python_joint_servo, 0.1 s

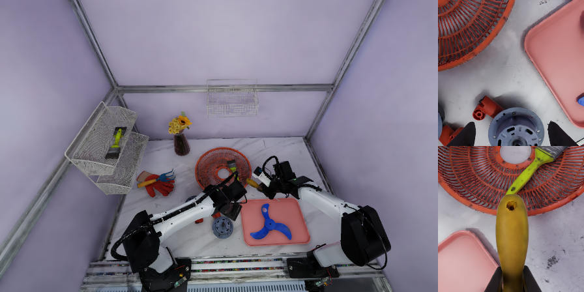R joints 20 86 54 -25 -19 -27, 322 -123 95, 36 48 -80, 80 -60 0, 20. L joints -54 87 68 -52 -7 -21, 211 43 121, 28 -18 -94, -53 -85 0, 68. Camera -109 88 906, 66 -1 -75, -1 -100 0
right.servo_j([0.356, 1.501, 0.935, -0.442, -0.332, -0.472])
right.gripper.move(0.020)
left.servo_j([-0.946, 1.525, 1.188, -0.916, -0.124, -0.375])
left.gripper.move(0.068)

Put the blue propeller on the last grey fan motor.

right.servo_j([0.244, 1.576, 0.997, -0.452, -0.398, -0.551])
right.gripper.move(0.000)
left.servo_j([-1.044, 1.645, 1.275, -0.891, -0.180, -0.497])
left.gripper.move(0.069)
